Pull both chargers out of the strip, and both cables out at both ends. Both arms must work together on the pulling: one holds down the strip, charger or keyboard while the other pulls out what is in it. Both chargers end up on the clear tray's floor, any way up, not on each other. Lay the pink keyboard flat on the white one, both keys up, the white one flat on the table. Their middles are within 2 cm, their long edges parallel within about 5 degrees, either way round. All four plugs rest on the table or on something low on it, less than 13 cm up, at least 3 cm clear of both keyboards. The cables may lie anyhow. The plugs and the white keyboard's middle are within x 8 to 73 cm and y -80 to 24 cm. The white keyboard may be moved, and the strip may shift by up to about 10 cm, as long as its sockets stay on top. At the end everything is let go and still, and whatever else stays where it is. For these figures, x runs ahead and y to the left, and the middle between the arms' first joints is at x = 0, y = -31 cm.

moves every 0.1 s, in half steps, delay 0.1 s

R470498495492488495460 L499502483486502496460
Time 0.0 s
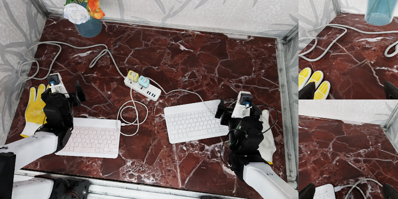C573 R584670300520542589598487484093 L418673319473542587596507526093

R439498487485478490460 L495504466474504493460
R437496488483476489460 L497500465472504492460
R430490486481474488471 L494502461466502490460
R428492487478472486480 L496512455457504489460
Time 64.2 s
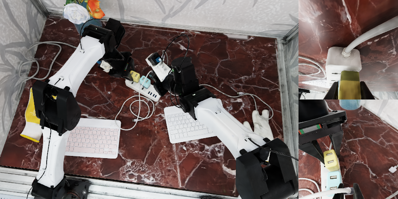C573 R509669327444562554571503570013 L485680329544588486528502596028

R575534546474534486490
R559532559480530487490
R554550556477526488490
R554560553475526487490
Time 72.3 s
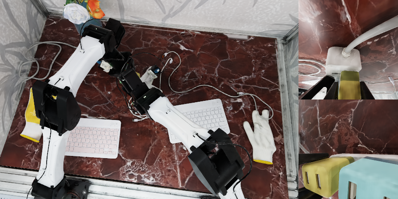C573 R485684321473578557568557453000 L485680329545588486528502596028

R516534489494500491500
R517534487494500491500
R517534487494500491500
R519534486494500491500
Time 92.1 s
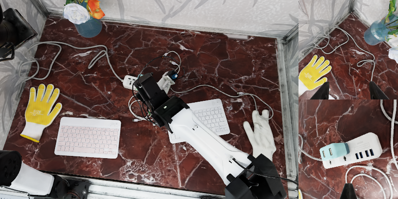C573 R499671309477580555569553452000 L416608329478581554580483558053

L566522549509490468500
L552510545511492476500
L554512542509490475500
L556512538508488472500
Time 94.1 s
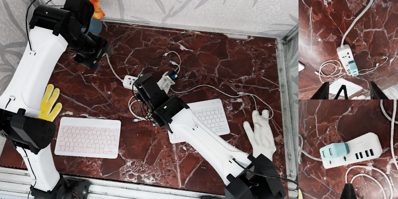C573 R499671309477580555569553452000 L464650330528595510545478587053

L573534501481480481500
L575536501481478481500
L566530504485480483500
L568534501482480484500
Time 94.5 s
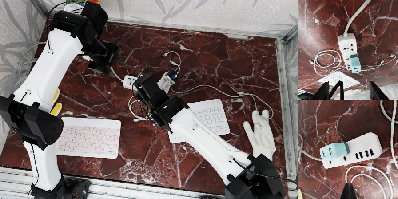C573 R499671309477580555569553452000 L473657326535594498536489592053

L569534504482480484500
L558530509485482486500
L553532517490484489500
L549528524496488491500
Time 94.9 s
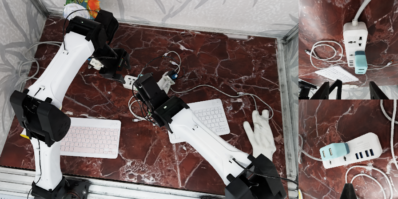C573 R499671309477580555569553452000 L481664322541590486529501596053

L544524531498488492500
L539514532504492493500
L534508536509494494500
L529502537513494494500
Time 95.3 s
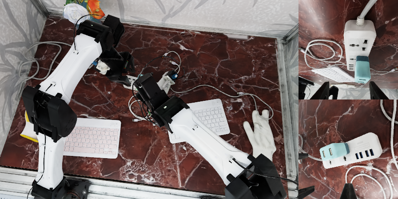C573 R499671309477580555569553452000 L484669322543589482526507596053

L528500542513496494500
L528502542515496495500
L528506542512496496500
L525506535511496498500
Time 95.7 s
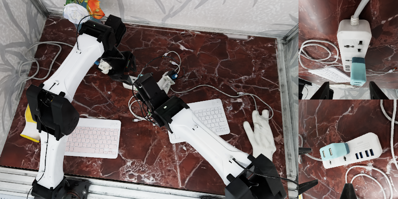C573 R499671309477580555569553452000 L486671324543588483525507597053

L524504537512496496500
L521500530512498496500
L519494529512498496500
L519492529514498497500
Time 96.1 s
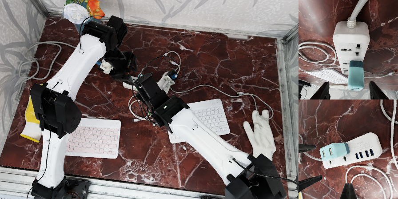C573 R499671309477580555569553452000 L487673325544588482525507597053

L519492529514498497500
L519492529514498497500
L519492529514498497500
L515494524511498498500
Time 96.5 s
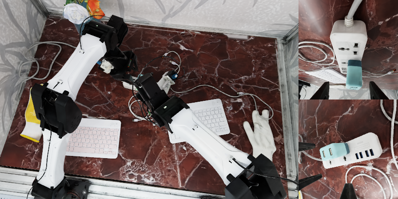C573 R499671309477580555569553452000 L488672326544588485525504597053

L508498517507498500500
L502500511
L498502506
hold
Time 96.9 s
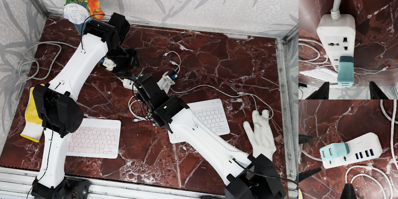C573 R499671309477580555569553451000 L490672328545588488524501597053

hold
hold
hold
hold
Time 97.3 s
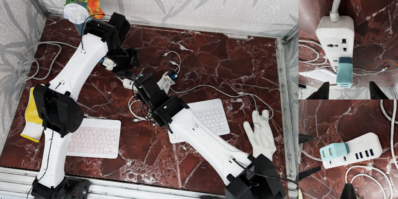C573 R499671309477580555569553451000 L489672329545589488524501597053

R500514512500490500500 L506512490500490500494
R499526523500480500500 L512524481500480500494
R495540530500470500500 L517526480501480498500
R495548535500464500500 L526500500510484495500
R486544534502458501500 L530482519518490490500
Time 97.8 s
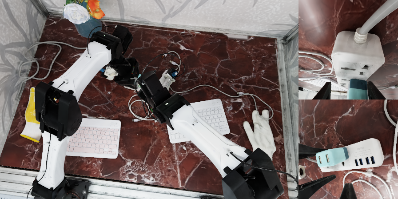C573 R501676313474581552573552456000 L490682323542589485516509598048

R480540532502456504500 L527484517515494491500
R477530525502464504500 L517482511512496493500
R478522519504472505500 L510476506510498495500
R479516510504480505500 L505472503508498495500
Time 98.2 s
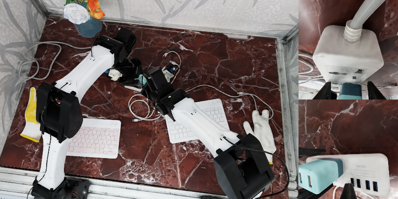C573 R501683316468582547578551465000 L493684325545589489514504599048

R482516505504484505500 L502472501507498497500
R487522506504488505500 L502470501507498497500
R492530502502492504500 L500470500507500497500
R495530497499492502500 L502472501
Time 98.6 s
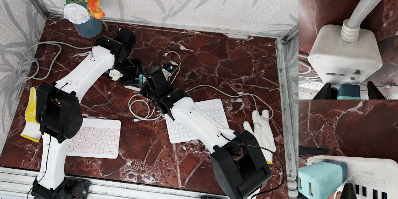C573 R499684318464580548579554470000 L493684325545589491514504599048

R498530492497494501500 L502476501
R500530488494494498500 L500490500
R504530486494494498500 L499500497
R504530486494494498500 L499506497
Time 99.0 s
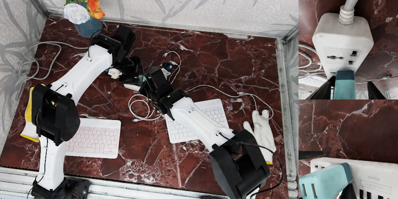C573 R498684319463578550578555471000 L494680326546588493514500599048

R502530485494494498500 L501506498
R510542473485494493500 L501504498
R519554462480496487500 L501504498
R520554461480496487500 L500504500
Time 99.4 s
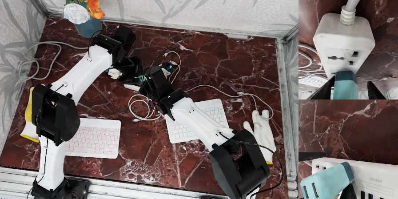C573 R498684319461577550578557473000 L494680326546588493514500599048

R525564454474496486500 L500504500
R529570447472496484500 L498504499
R529574443469498482500 L500504500
R529576443470498481500
R534580439468498480500
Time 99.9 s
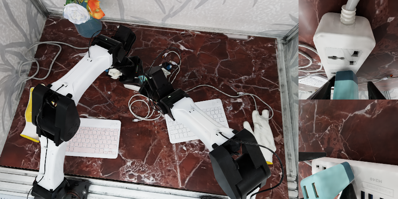C573 R498684319461577550578557473000 L494680326546589493514500599048

R536584435465498480500
R539588432464498479500
R539592428460498477500
R542596423458498476500
R543598421458498476500
R543598421458498476500
R543598421458498476500
R543598421458498476500
R543598421458498476500
R543598421458498476500
R543598421458498476500
R543598421458498476500
R543598421458498476500
R543598421458498476500
R543598421458498476500
R543598421458498476500
R543598421458498476500
R543598421458498476500
R543598421458498476500 L504500498500496500500
R545598422458498476500 L508500495
R543598421458498476500 L508502495500494500460
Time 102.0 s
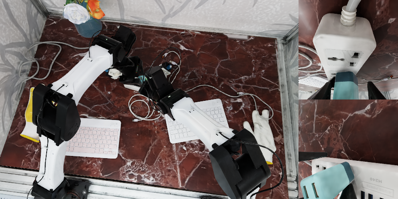C573 R498684319461577550578557473000 L494680325546589493514501599048

R543598421458498476500 L505502496500496500460
R543598421458498476500 L502502497500496500472
R543598421458498476500 L503500499500496500473
R543598421458498476500 L503500499501496498473
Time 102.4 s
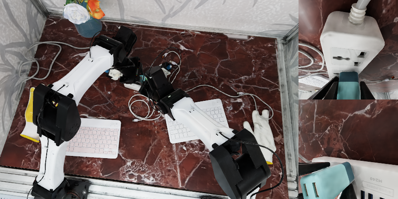C573 R498684319461577550578557473000 L494680325546589492513502599028

R543598421458498476500 L503500499503498499473
R543598421458498476500
R543598421458498476500
R543598421458498476500
R543598421458498476500
R543598421458498476500
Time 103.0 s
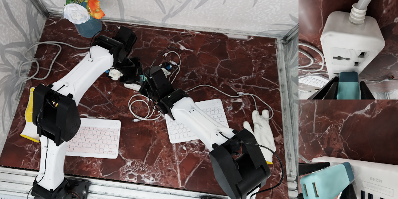C573 R498684319461577550578557473000 L494680325546589492512502599028

R543598421458498476500
R542598423458498476500
R543598421458498476500
R543598421458498476500
R543598421458498476500
R543598421458498476500 L506488502503500495490
R542598423458498476500 L512474503505500492490
R543598421458498476500 L516462505508500488490
R543598421458498476500 L519452507508502484490
R543598421458498476500 L521446508508502484490
R543598421458498476500 L523440508509502482490
R543598421458498476500 L525434509510502480490
R543598421458498476500 L527428513514502478490
R543598421458498476500 L530422512515504476490
R543598421458498476500 L532416513516504475490
R543598421458498476500 L532412513514504474490
R543598421458498476500 L533406512517504473490
R543598421458498476500 L531400510518504471490
R543598421458498476500 L531392510520504468490
R543598421458498476500 L527384506522504466490
R543598421458498476500 L523376501523506465490
R543598421458498476500 L519368496522506462490
R544598424460498474500 L518360490522508462490
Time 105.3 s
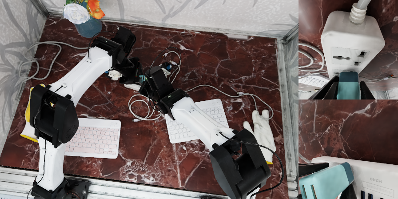C573 R498684319461577550578557473000 L494680324547588494512500599028

R544600424460498474500 L521362492521508464490
R547600426461500473500 L523364493518508464490
R551600428461500473500 L528364497518508464490
R552600429462500471500 L528364497518506464490
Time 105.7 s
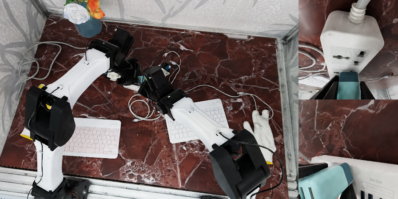C573 R497684318459577548578557474000 L493679324547588496513498599028

R552600429462500471500 L528366497516506463490
R552600429462502471500 L528366497516506463490
R553602427462502471500 L530368498515506465490
R557606425460502470500 L532378494514506466490
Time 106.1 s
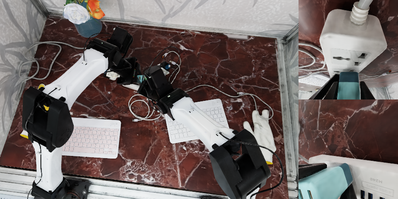C573 R497684318459578548578557474000 L494673324554584498513494599028

R553596432463502472500 L522418495511506479490
R551598431463502472500 L504506500
R551598431463502472500 L494572501487498513490
R551598431463502472500 L489584502486496517490
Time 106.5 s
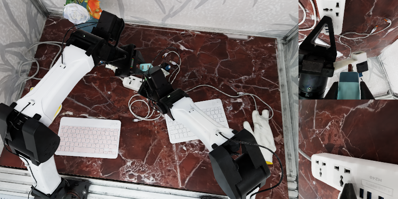C573 R497684318459578548578557474000 L498652323567574504515482597028

R553598432463502472500 L489570502489496517490
R553598432463502472500 L489546502494496513490
R551598431463502472500 L491520504500498507490
R553598432463502472500 L494506501
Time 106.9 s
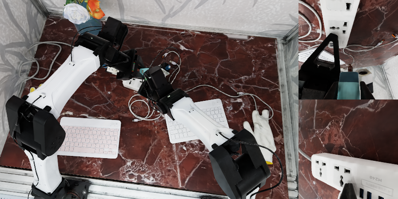C573 R497684318459578548578557474000 L497662323562579500514488598028

R551598431463502472500
R553598432463502472500 L502496501
R551598431463502472500 L501494503
R551598431463502472500 L501494503
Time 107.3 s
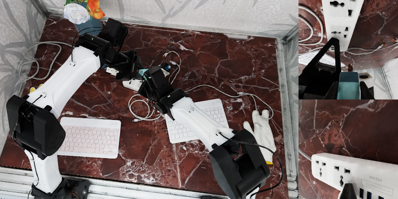C573 R497684318459578548578557474000 L496663323561579500514489598028

R551598431463502472500 L502494501
R552598429463502472500 L503494499
R553598432463502472500 L502494501
R553598432463502472500 L500494500
R553598432463502472500 L500494500
R546570439470500476500 L478468472
R541542448476500482500 L453440447
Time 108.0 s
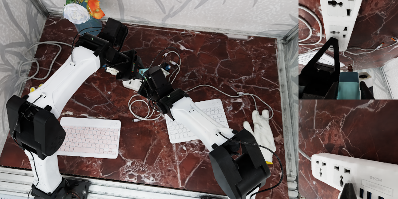C573 R497684318459578548578557474000 L496663323561579500514489598028

R535516456483500486500 L434418444508502505490
R530490464488502492500 L422402451516504508490
R527468469492502495500 L426418474525508516490
R521444475498502499500 L423444498530510524490
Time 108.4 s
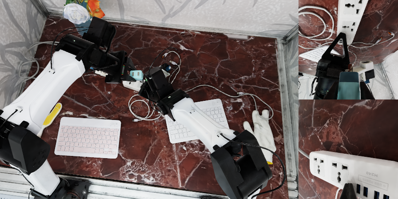C573 R499684315461580545579554473000 L487649317560580507515481597028

R520426477 L419462519533510530490
R518404479507500504500 L414460531538510534490
R513396475508500505500 L412442534544512535490
R509402468505498503500 L410428533547512537490
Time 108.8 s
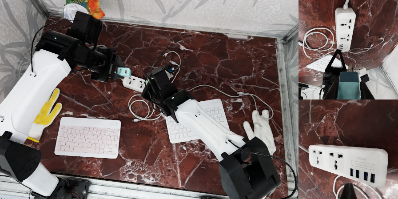C573 R501677312461581544580554472000 L476647320548586516523470593028

R506430473 L433436524537510528490
R495450466498496499540 L432438521534510529490
R488456464498494496540 L426440519533510533490
R484454469499494497540 L435450516528506527490
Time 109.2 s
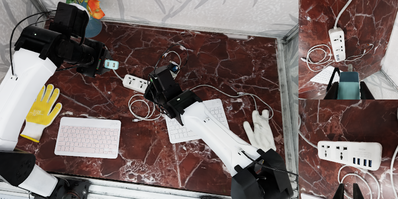C573 R502674308462583542581551471039 L467640324538588527533460585028

R471448467499492497540 L428440513530506531490
R466440469501492498534 L423432513533506533490
R467440477503494499515 L433436512528506530490
R464450470499492497500 L424430511529506533490
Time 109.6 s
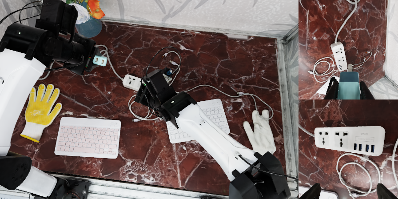C573 R498672302463585536584548474079 L457634325527589536541455579028

R465458466496494495500 L418428509530506535490
R469462471498494496500 L427436506526506533490
R467474467494494494500 L421430502527504536490
R467486462491494492500 L417424499526504541490
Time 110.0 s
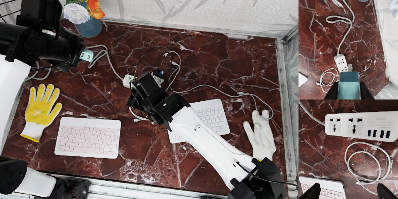C573 R492668297462587533586546478079 L448628327517588544550454573028

R471488467491496492500 L425430499524504537490
R469488463489494491500 L418426495523502538490
R468488461490494489500 L414424490521502542490
R472486466492496490500 L421430490520502539490
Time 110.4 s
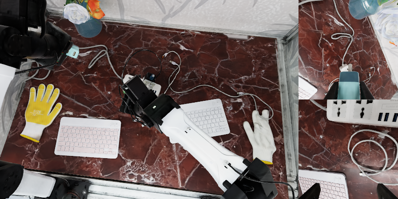C573 R487668292465590526589541480079 L439620327504586551559457568028

R471488460492496490500 L417426485519502541490
R471488460489496491500 L416422480518500542490
R473488464489496491500 L420424480516500541490
R471488463489494491500 L418422476517498544490
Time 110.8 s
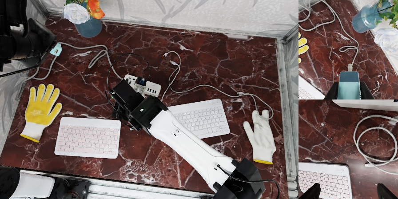C573 R482668287467592521591537482079 L430613325493583556566462565028

R470490457489494488500 L415422470514498545490
R472488458489494491500 L419424470514496542490
R473490457489494491500 L417420466513496544490
R477492454488494490500 L416418461511496545490
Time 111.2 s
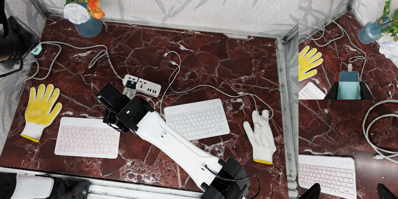C573 R476668282471594515594531486079 L419604321478577560573473563027

R478492460489496491500 L421422459510494544490
R476496459489496491500 L418422455507492545490
R479500455488496490500 L417422452507492545490
R479500458488496492500 L420428454506492542490
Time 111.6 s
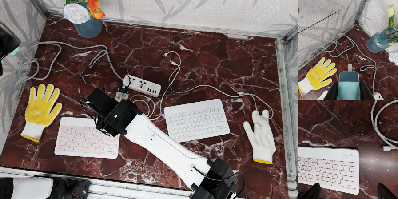C573 R471669277474596510596527489079 L409596316464571561576485563027

R482508458487494491500 L413436454505492537490
R483514456487494491500 L408442455504492531490
R482516458487494491500 L408452462503492525490
R484520459488494492500 L410464471502494520490
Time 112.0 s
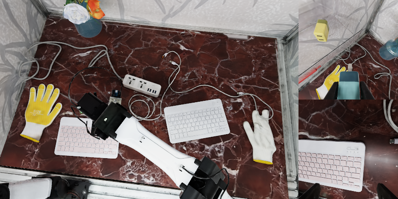C573 R467673273477597505597523491079 L396590309452566558575496566027

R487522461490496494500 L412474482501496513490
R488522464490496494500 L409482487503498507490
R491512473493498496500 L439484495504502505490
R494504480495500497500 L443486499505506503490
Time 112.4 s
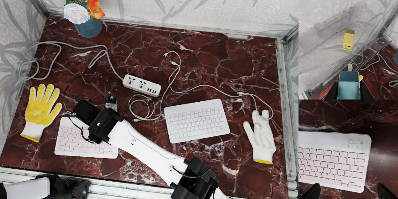C573 R465678269481598500598519494079 L381589304447566553571500571027

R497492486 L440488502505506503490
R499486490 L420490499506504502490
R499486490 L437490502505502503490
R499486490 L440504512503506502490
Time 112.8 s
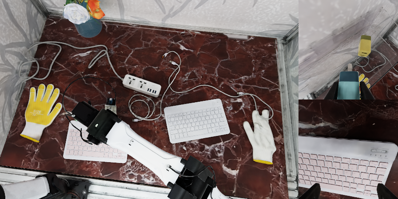C573 R465679268481598500598519494079 L372589301447567553570499571027

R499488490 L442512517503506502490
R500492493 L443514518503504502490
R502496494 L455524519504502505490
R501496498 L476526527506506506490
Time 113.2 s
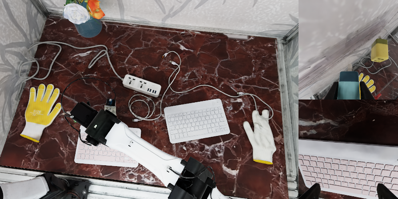C573 R465678267481598499598518493079 L365593300449569551570499571027

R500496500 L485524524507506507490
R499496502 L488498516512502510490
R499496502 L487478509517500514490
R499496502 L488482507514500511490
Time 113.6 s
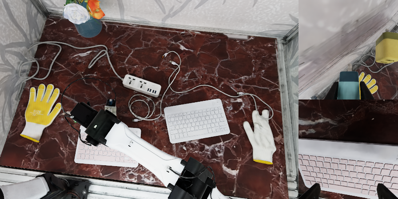C573 R465678267482598499598518493079 L364601303451571551572499569027

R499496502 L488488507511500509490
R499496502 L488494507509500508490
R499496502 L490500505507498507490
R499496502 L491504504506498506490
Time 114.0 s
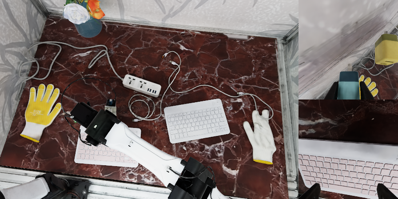C573 R465678267482598499598518493079 L363602303449567554572499569027

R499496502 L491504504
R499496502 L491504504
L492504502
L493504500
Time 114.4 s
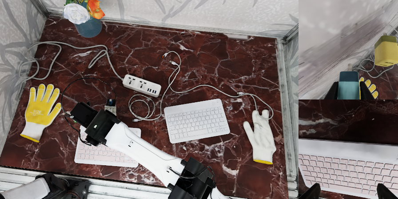C573 R465677267481598499598518493079 L363602304449566555572498569027

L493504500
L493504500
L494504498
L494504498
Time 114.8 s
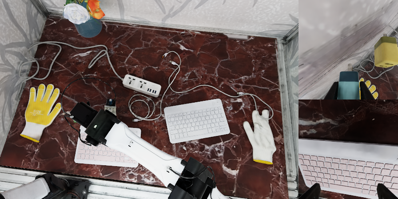C573 R465677267481598499598518493079 L363602304448565556572498569027

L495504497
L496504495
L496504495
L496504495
